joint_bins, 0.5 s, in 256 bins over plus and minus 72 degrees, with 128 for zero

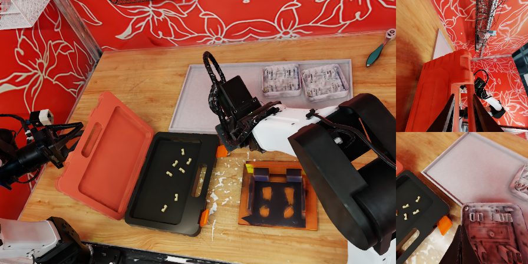R joints 40 100 57 -8 0 2, 340 -29 77, 49 40 -77, 60 -80 -2, 2. L joints 44 70 36 -44 82 -3, 250 309 195, 70 -70 -13, -1 -19 98, 32. Camera -92 -191 705, 53 32 -79, 19 -95 -26

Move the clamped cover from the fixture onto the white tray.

128 173 195 100 146 149 0 128 128 128 128 128 128 88
